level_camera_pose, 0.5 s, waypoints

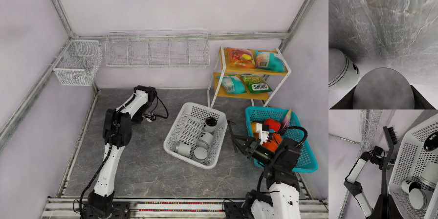R 281 620 350, -70 12 70, 32 94 15, 8. L -200 786 576, -54 84 7, 0 8 -100, 65. Camera 852, -1 78 63, 100 2 0
R570655338430512570532594515008 L450697394446584507500508400065

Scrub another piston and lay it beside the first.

R570655338430512570532594515000 L446701395439579506501508400050
